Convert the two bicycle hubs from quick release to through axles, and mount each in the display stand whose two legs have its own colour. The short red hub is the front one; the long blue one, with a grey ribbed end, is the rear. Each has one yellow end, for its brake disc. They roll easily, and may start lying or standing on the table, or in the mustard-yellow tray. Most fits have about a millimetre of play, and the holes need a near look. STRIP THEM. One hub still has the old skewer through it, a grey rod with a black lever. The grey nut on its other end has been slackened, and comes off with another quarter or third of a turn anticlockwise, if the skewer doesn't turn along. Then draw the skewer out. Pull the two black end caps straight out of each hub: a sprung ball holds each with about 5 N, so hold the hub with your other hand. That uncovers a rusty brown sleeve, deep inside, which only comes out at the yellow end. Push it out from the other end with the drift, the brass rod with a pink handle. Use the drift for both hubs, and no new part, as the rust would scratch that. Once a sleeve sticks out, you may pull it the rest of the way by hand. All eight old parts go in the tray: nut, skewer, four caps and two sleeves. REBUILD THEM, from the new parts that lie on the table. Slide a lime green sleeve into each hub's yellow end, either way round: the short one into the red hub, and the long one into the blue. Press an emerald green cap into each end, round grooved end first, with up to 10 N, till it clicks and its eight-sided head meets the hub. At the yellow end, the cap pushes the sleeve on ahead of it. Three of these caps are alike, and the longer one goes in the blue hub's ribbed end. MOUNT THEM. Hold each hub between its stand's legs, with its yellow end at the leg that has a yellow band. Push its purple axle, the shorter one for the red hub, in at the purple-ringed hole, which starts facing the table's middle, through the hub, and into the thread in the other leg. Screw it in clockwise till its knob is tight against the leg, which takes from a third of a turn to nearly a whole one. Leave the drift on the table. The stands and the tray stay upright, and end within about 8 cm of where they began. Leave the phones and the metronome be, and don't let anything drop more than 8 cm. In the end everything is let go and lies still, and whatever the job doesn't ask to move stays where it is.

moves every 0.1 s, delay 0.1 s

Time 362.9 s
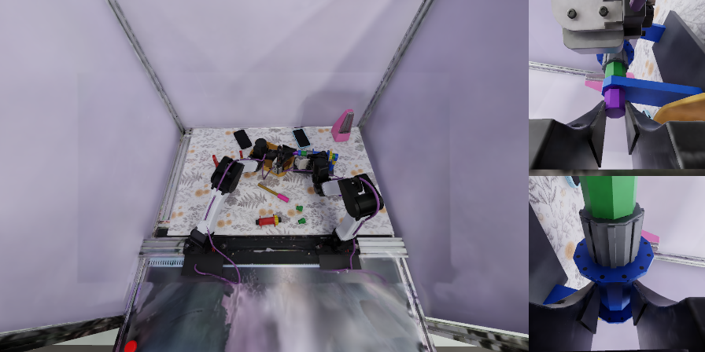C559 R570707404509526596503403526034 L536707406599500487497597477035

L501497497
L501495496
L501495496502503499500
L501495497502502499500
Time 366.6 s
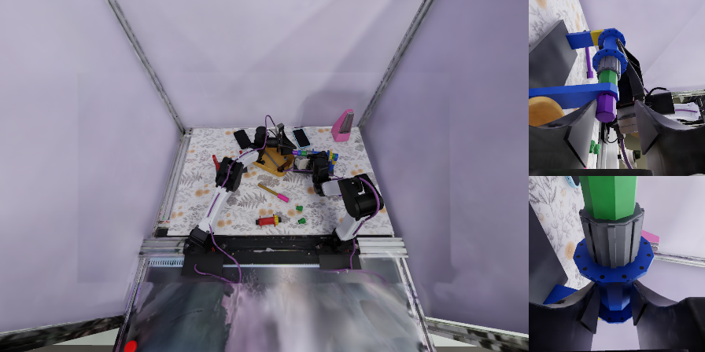C559 R570707404509526596503403526034 L535703408600500492499401487050

L502510496
L501508502
L500506506501497500500
L500504507501496500500
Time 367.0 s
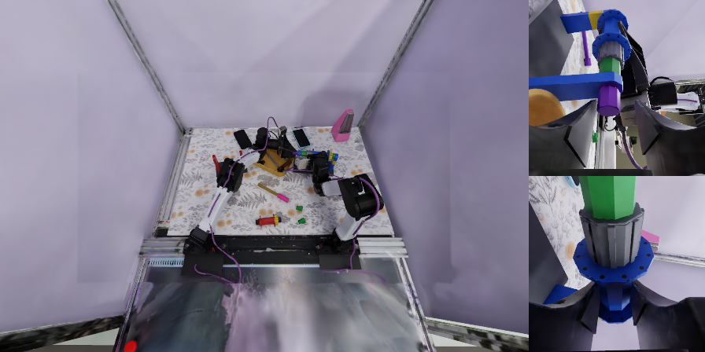C559 R570707404509526596503403526034 L536705404599500484498401489050

L500502507501496500500
L500501506502497500500
L500500505501497500500
L500500503
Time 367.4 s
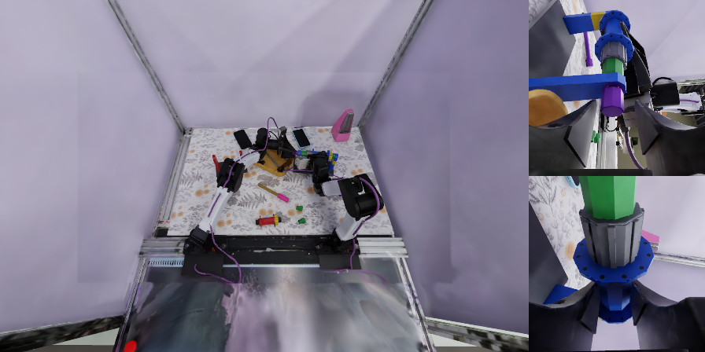C559 R570707404509526596503403526034 L536706405599500485499401488050

L500500502
hold
hold
hold
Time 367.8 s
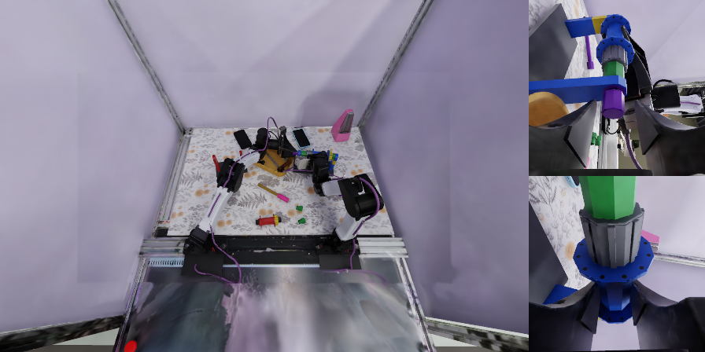C559 R570707404509526596503403526034 L536706406599500487499401487050

hold
L500500499500500500460
L500500499500500500460
L500500499500500500463
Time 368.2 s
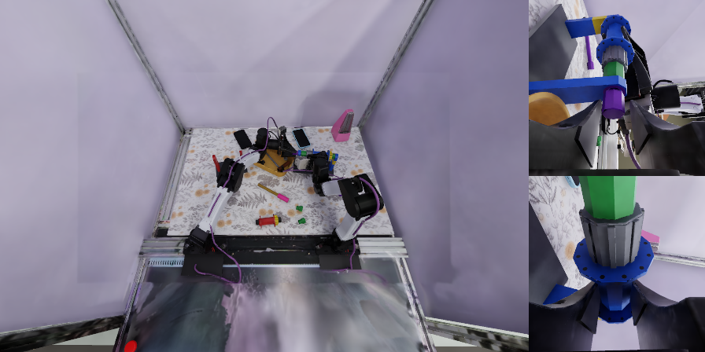C559 R570707404509526596503403526034 L536706406599501487499401487031

L499499499500501500477
L499499499500501500477
L499499499500501500476
L502499498
L503499498
L503499499513500498490
L501499500526500496490
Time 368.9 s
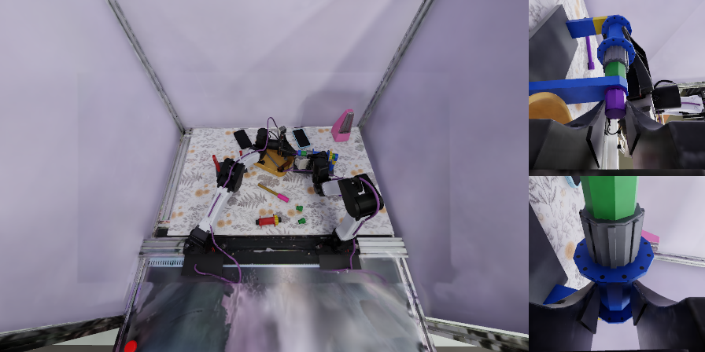C559 R570707404509526596503403526034 L536706406599501487499401486025

L501499500538500495490
L501498499544500494490
L501498499548500494490
L501498500549499494490
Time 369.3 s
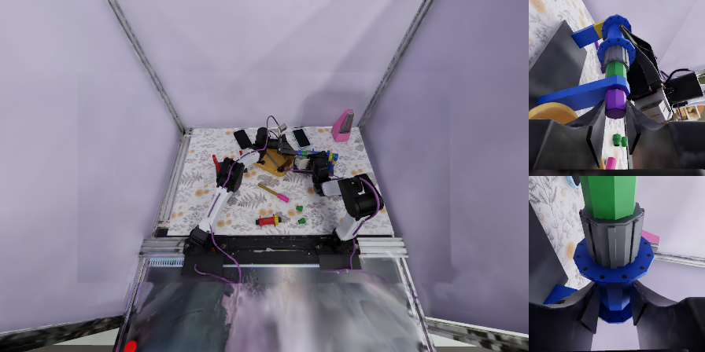C559 R570707404509526596503404526034 L536706406599500487495410457025

L501498500550500493490
L501498500550500493490
L500499500551500493490
L500498500551499494490
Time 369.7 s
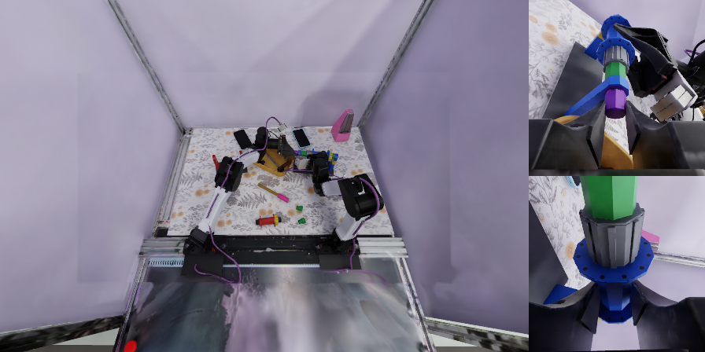C559 R570707404509526596503404526034 L536706406599500487490438422025

L500499501550499494490
L500499502550499494490
L500499502549500494490
L499499501549500494490
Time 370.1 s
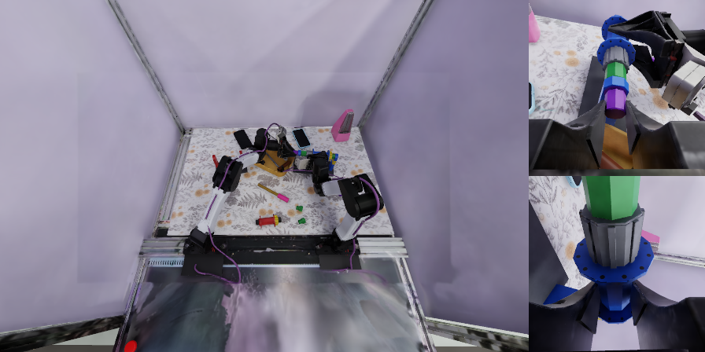C559 R570707404509526596503404526034 L537706405599500488488482402025

L499499501548500494490
L499499501549500494490
L499499501548499494490
L499499501548499494490
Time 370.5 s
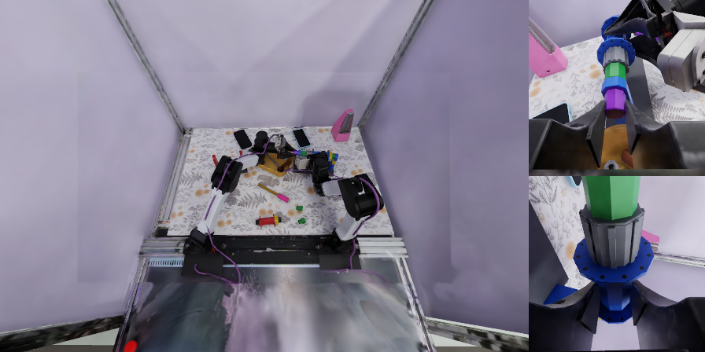C559 R570707404509526596503404526034 L537706405599499488488529405025

L499498501548499494490
L499499501547499495490
L500500500500500500490
L500500500500500500490
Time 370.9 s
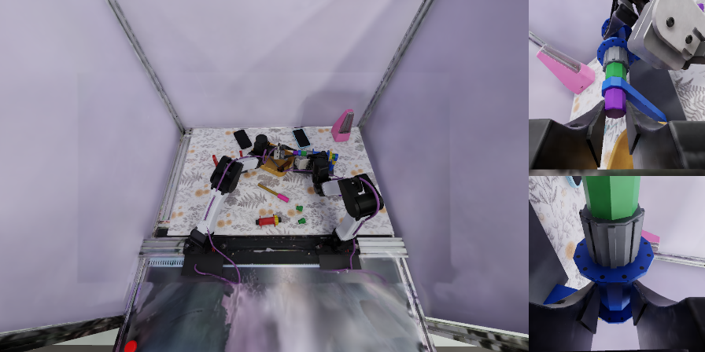C559 R570707404509526596503404526034 L537706405599499488491565425025

L500500500494500501490
hold
hold
R500500500500500501521 L500499500498501500521
R500501500500500501521 L500499500498501500521
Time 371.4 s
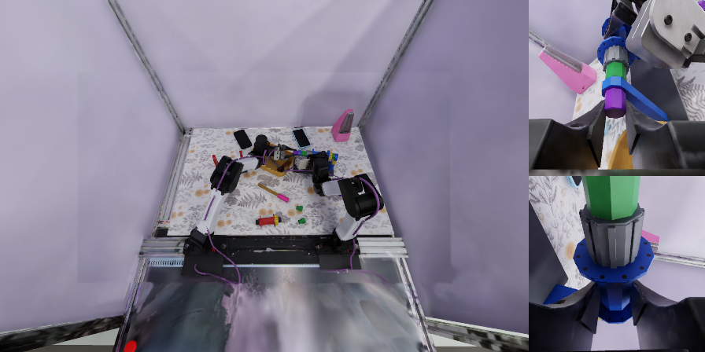C559 R570707404509526596503404526034 L537706405599499489492565424025

R499499490500500501520 L489500502498500500520
R498500479 L478500504
R498502465496501500500 L471498499498499502518
R497500456496501500500 L464493496498498504518
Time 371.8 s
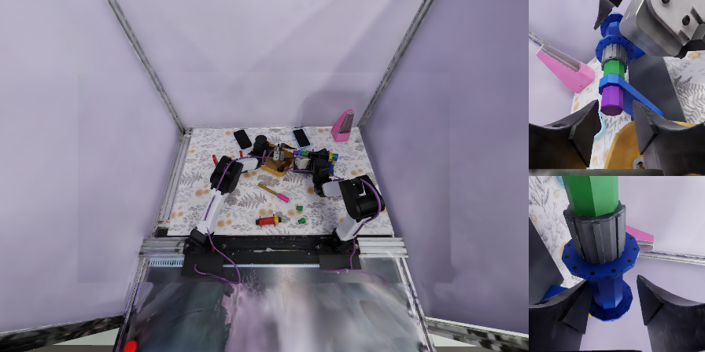C559 R569704402508523597504403523054 L535708405599500489491562422047

R499497456493503505500 L468478483499496509513
R501500458489505511500 L476463471500495512500
R505516467485505510500 L486463472502496511500
R505530468479505512500 L487471471500493514500
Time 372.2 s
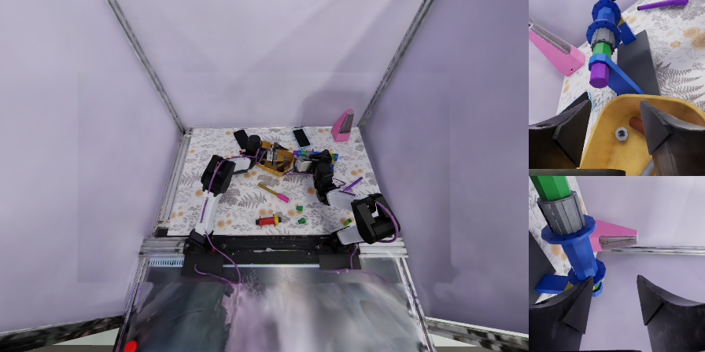C559 R567691392505516599512402515054 L525706401599508493490557418063

R504539469475505513500 L487489467496492518500
R503540473475505510500 L488507469492492518500
R501528474478505513500 L486505466492491519500
R501521475479505516500 L484499465493490520500
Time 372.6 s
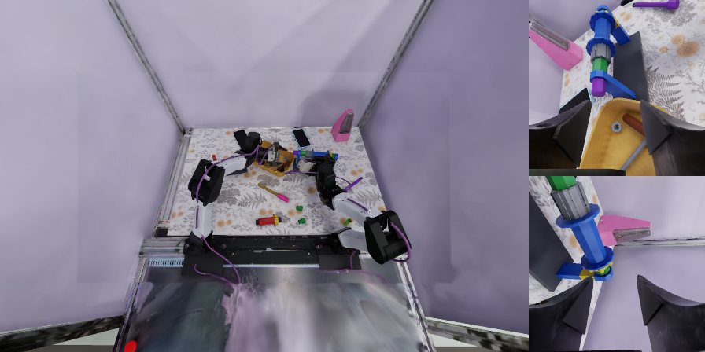C559 R567691385504526597525406524054 L522698392598521499488554417063

R501521478480504513500 L484501470494491517500
R501519475480504515500 L484495467495491519500
R500520474479504517500 L482497464494490520500
R501524477480503513500 L484503470494492518500
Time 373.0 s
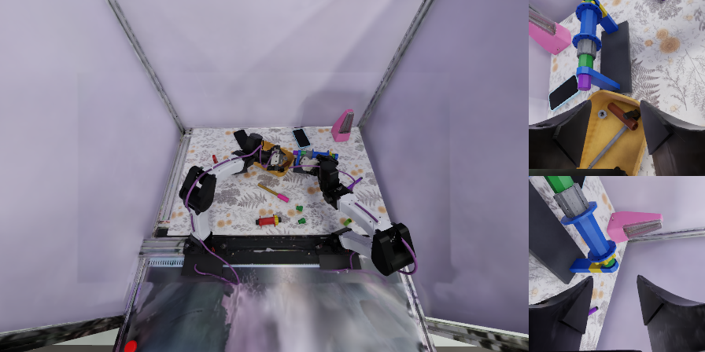C559 R567688381502533594540413529054 L519695383593536506487547413063

R500520475480504515500 L482502465493491519500
R501520474478504517500 L480503464493490521500
R502521477480504513500 L482504471494491517500
R501517475480504516500 L483500466493490518500
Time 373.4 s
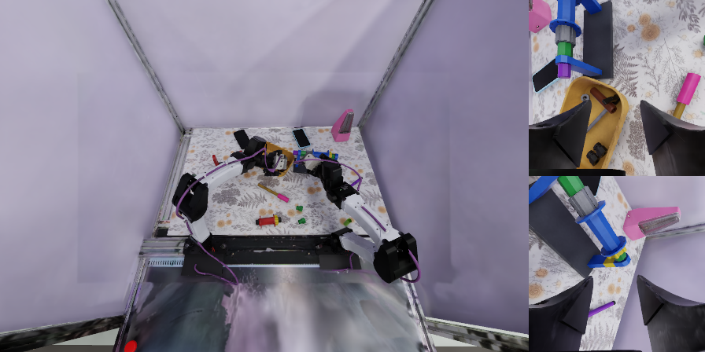C559 R566686376498541591554424535054 L516695373585552510486540409063

R500518472479504517500 L480498464493489520500
R501520476480503514500 L483499472494490516500
R500516474480504516500 L484495468494490517500
R499516471479503518500 L483490469495488518500
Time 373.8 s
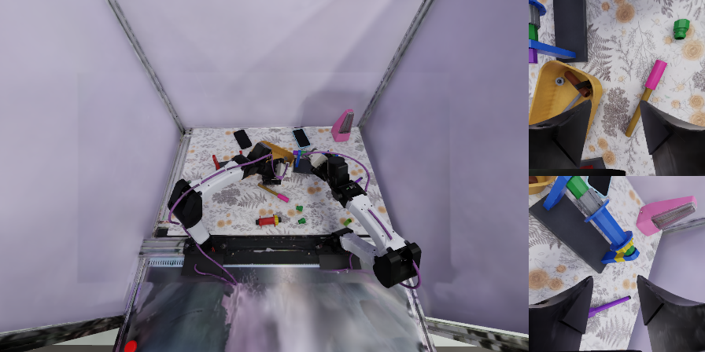C559 R566683372493546588566436539054 L512697362573568511485531406063

R498514468478504521500 L481489463494486521500
R497511466478504523500 L480489457494486522500
R496515472480503517500 L482491469496488516500
R495517471479502518500 L479495471495487517500
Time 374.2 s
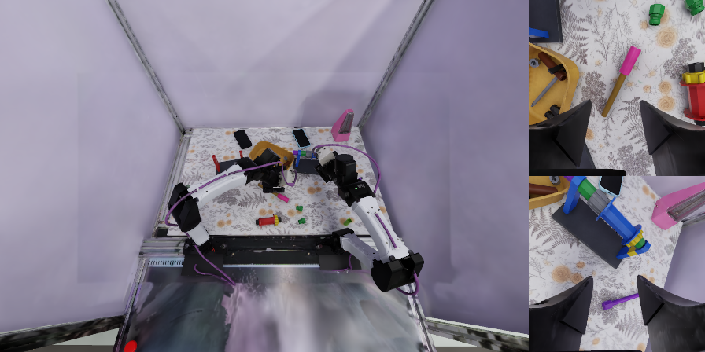C559 R566680367486551585578453541054 L509697351557582512488522403063

R495517470477502519500 L478497470495486518500
R497517473479502515500 L483495477497489514500
R495512471480502517500 L485500471496489516500
R493511468480502519500 L483506468495488518500
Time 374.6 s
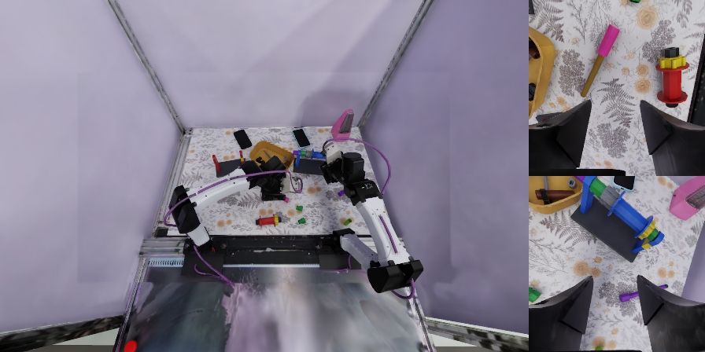C559 R565678363479555581585470543054 L505697341542590513494516402063

R495513471481502516500 L486504475496489515500
R494512472481502516500 L486511472495489517500
R493513473481501515500 L484517471494488519500
R494514476482501513500 L486516475495489517500
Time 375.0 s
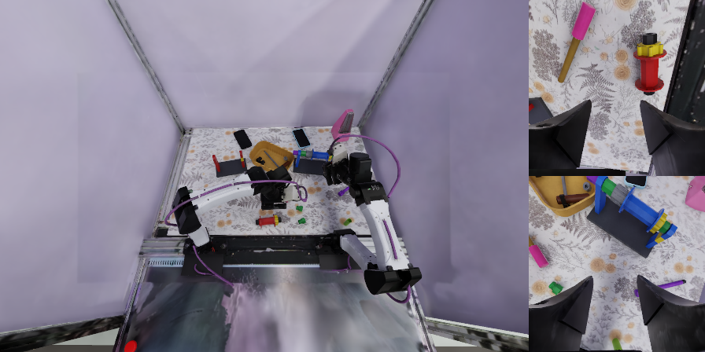C559 R565676359472556578589485543054 L501699332527596511500511401063

R495515480484501510500 L487522474495490517500
R495516483486500507500 L489524477496491515500
R496517485487500504500 L489526479497491514500
R498516487488500503500 L488528481497493513500
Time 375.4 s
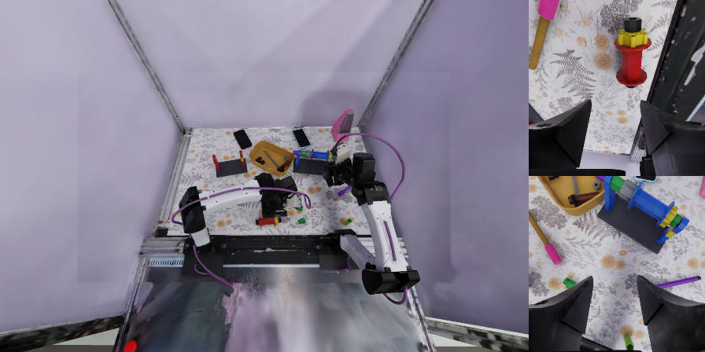C559 R564675356468558575590494543054 L499705324513599508507507400063

R498516488488500502500 L487528486497494512500
R498516488488500502500 L489526491498495509500
R499515490489500502500 L492523495499497507500
R500513491491500501500 L494521497500498505500
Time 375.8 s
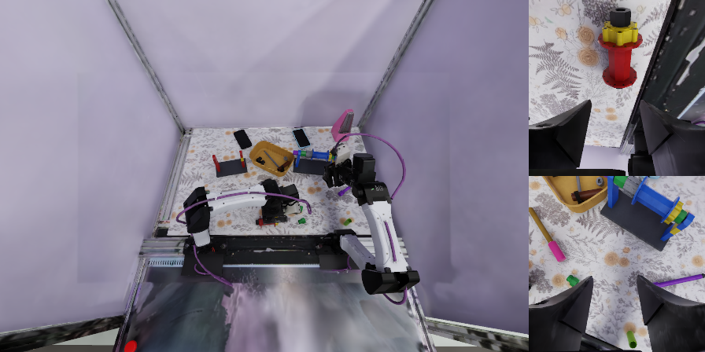C559 R563676355467559573590496543054 L496711320505600505512505401063

R500510494493500501500 L497518497500499504500
R500506496496500500500 L498517498500499504500
R500502498 L498517498500499504500
L498518498500499504500
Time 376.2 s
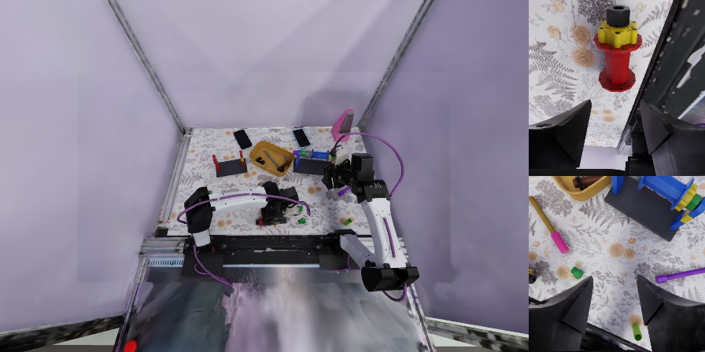C559 R563680353467565568590501543054 L496714319503600505513504401063

R500498501 L497516498500500504500
R500497501 L497513498500500504500
R500497501 L497510499500500503500
R500497501 L497509499500500503500
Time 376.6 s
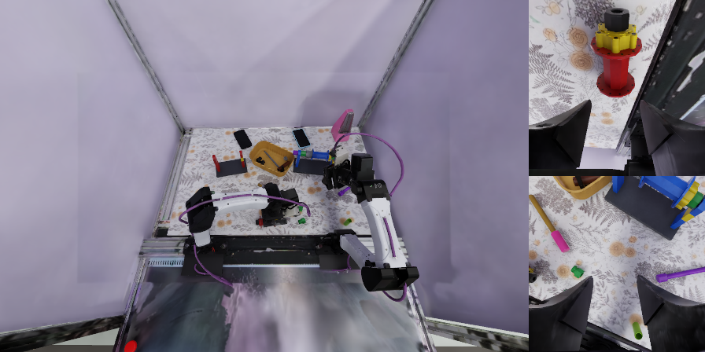C559 R563680353467565568590501543054 L496716319503600505514504401063

R500498501 L496509499500500504500
L496508499500500504500
L496507499500500503500
L497505499
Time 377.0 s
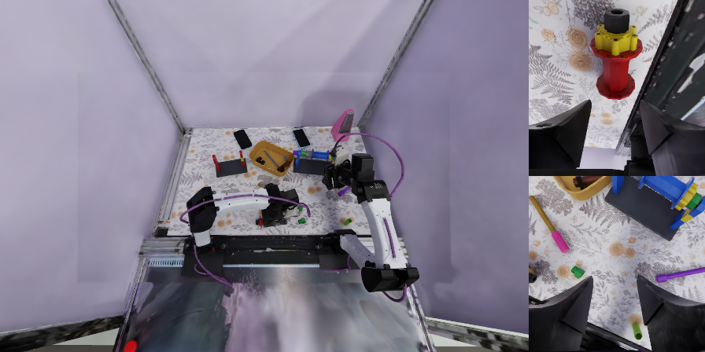C559 R563679353467565568590501543054 L496718319501600505514504401063

L498502500
hold
R501499502
hold
hold
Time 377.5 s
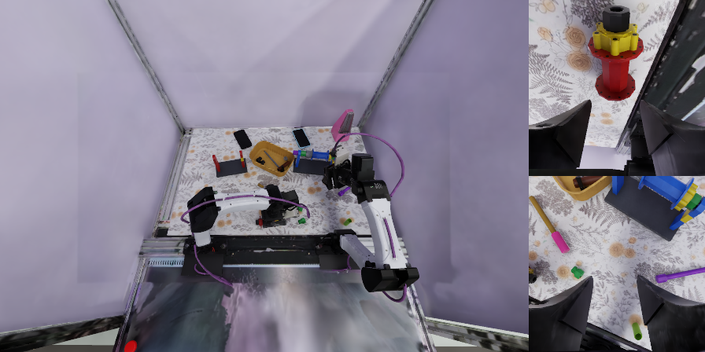C559 R563679353467565569590501543054 L495719319500600505514505401063

L501507500
L501515501501501500500
L501522501
L502525502
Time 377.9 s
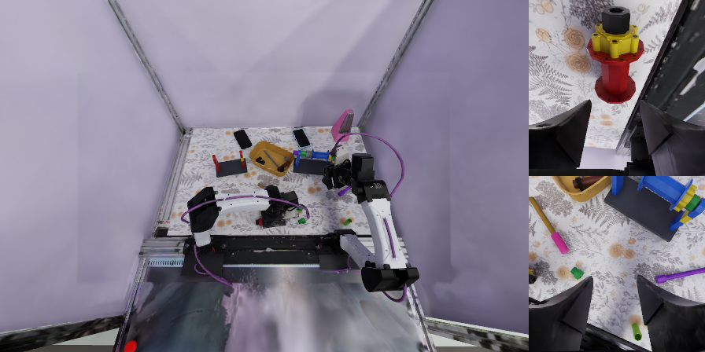C559 R563679353467565569590501543054 L495721319500600505514505401063

L504522503
L506518504
L506514504
L504512504
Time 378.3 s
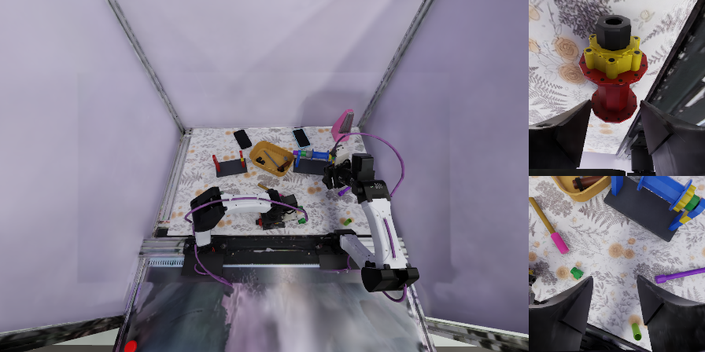C559 R563679353467564569590500543054 L494728319499600505513505401063

L503510503
L502509503
L502509503
L501510504
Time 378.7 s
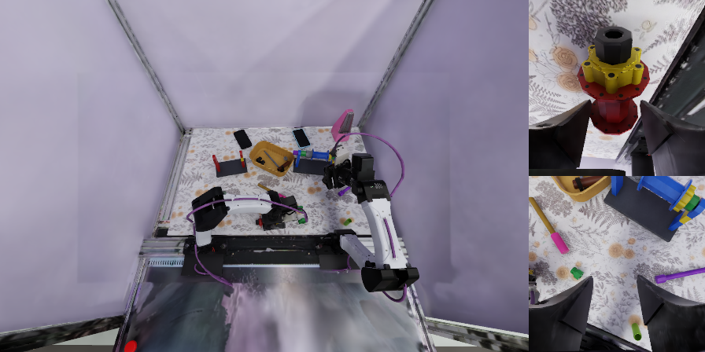C559 R563679353467564569590500543054 L495731319500600505513505401063

L500508503
L501505503
L501502503
L501501503
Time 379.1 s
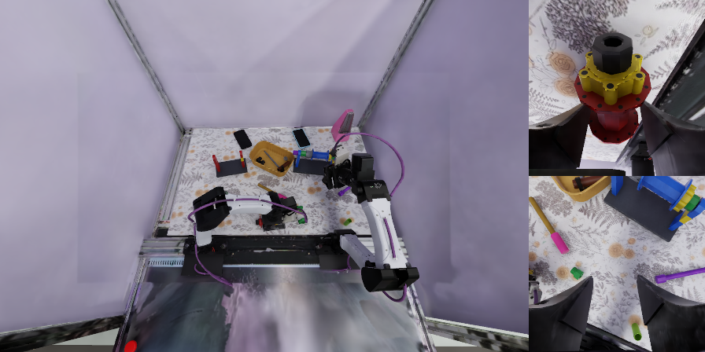C559 R563679353467565569590500543054 L495733319500600505513505401063

L500501502
hold
hold
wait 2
L500500501500500500460
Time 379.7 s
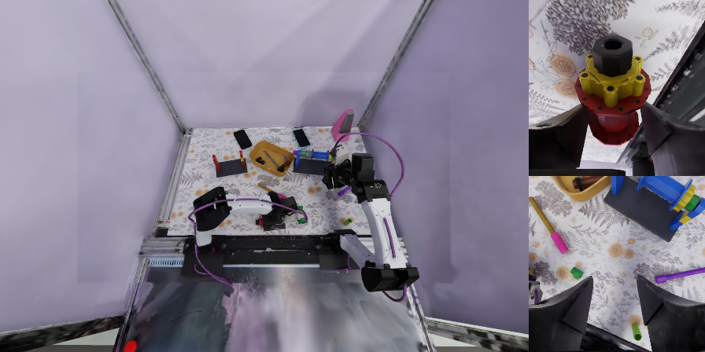C559 R563679353467565569590500543054 L495733319500600506513506401063

L500499501500499500460
L500499501500499500460
L500500500500499500467
L500499500500499500467
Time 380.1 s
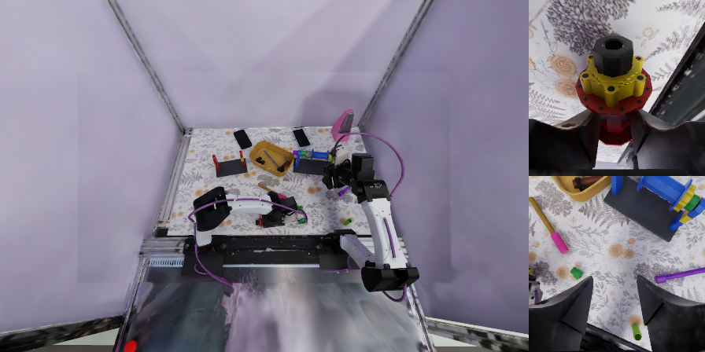C559 R563679353467565569590500543054 L495733319500600506512506401034

L500499500500499500467
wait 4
L500489500
L500479500
L501470509504502499490
L503461518507504497490
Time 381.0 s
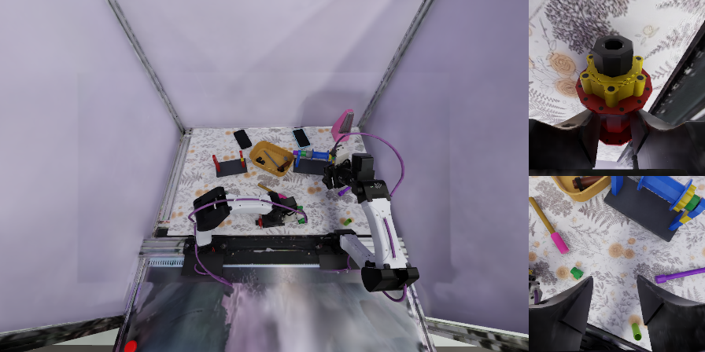C559 R563679353467565569590500543054 L495732319499600505512506401034

L506458532514508494490
L506456542519511492490
L506460537517511492490
L509460541520512491490
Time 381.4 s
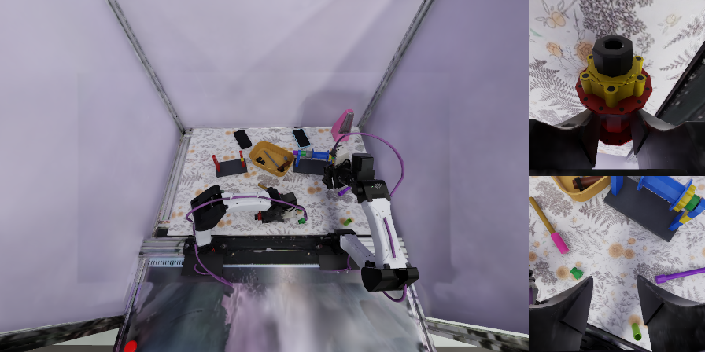C559 R563679353467565569590500543054 L494727326499599513508513401034

L510462545521514491490
L512467538519512491490
R489503507498496502500 L512465543521513490490
R478505514496491505500 L511465546523514490490
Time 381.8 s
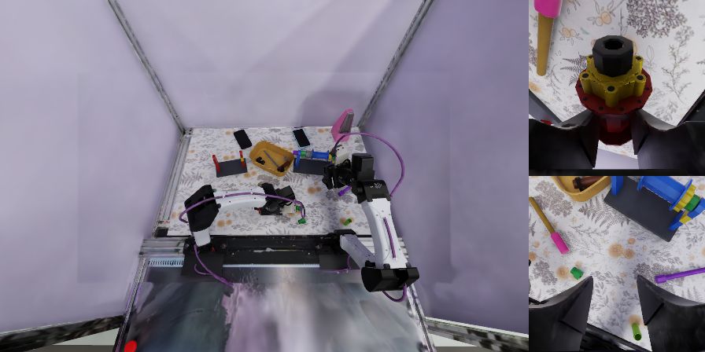C559 R563679353467565569590500543054 L494721335504596526499526403034

R478504514496491505500 L509470538520512491490
R470507517495488507491 L508470540521511491490
R465508517494486508491 L510469541522512490490
R463504516496486509494 L511469540521512490490
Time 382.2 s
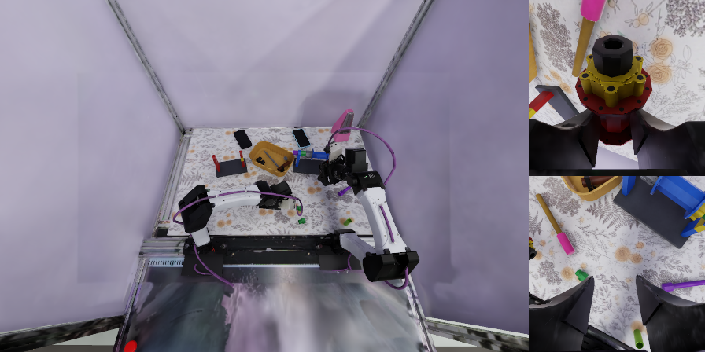C559 R558683358460568561587506550049 L495718344511592537490538408034

R459506516494485510500 L511466543523512490490
R458510514493485511500 L514463545524512489490
R458509512493485511500 L514463543524512489490
R456512510493485511500 L514461543524512488490
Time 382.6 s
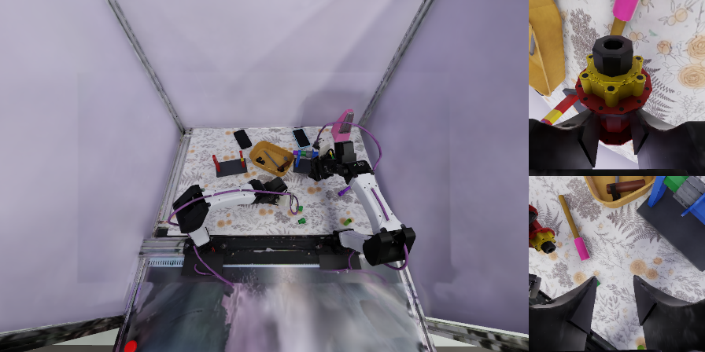C559 R547686363448570550578515560046 L494716353518586547482550415034

R455513508493485511500 L515459544525512488490
R454512506492485511500 L516457544525511487490
R453514506492486510500 L517455546526512486490
R453515504491486510500 L518453547527513486490
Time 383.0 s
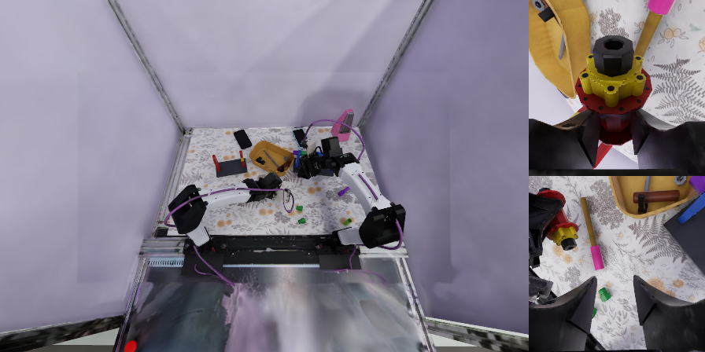C559 R535693367437569536568526569046 L494715363525579556476561425034

R458512502492488509500 L518452542526513486490
R463509502493491509500 L520448543527514485490
R468505503495493508500 L522445542527515484490
R472501502496494507500 L521445540526514484490
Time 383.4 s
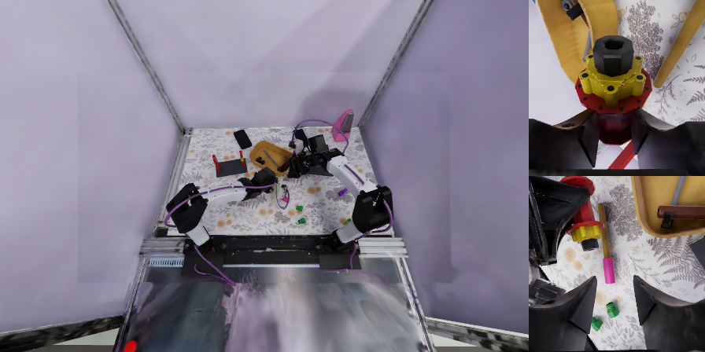C559 R524698370431568524559534573046 L494713373533570563471571436034

R475499503497496506500 L520445537525513485490
R480498503497497504500 L521447531523512486490
R483497502498498504500 L521451526521511487490
R486497502498499503500 L519456522519509488490
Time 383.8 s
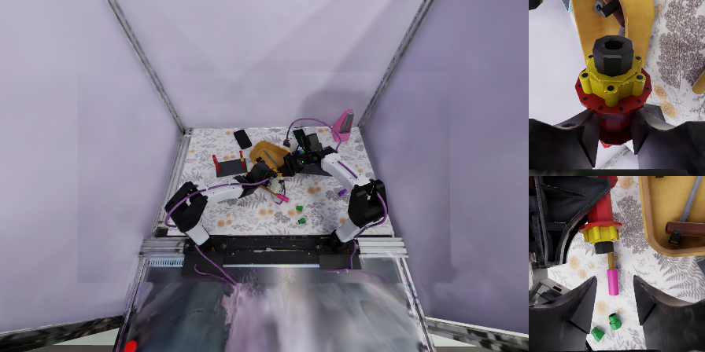C559 R518699372428566521556536575046 L495707383543559568470581450034

R489498500497499503500 L516461518517507489490
R489499500497499502500 L514466513514506490490
R489500501497499502500 L513469510512504491490
R488500500497499502500 L513469509511504491490
